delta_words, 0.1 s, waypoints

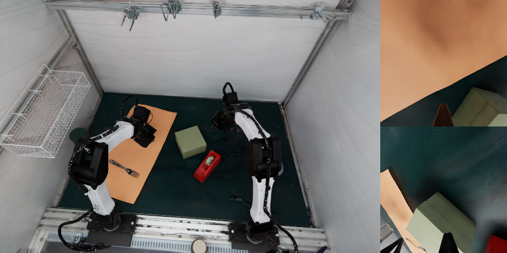R 124 858 589, -43 87 25, 70 50 -52, 0. L -191 894 534, 23 94 27, 59 -35 73, 0. Camera 977, 0 82 57, 100 0 0

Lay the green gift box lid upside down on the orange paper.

R left 29 up 10 near 13 tipnear 10 cw 1 tipleft 7 L right 46 up 15 near 25 tipnear 21 ccw 11 tipright 11
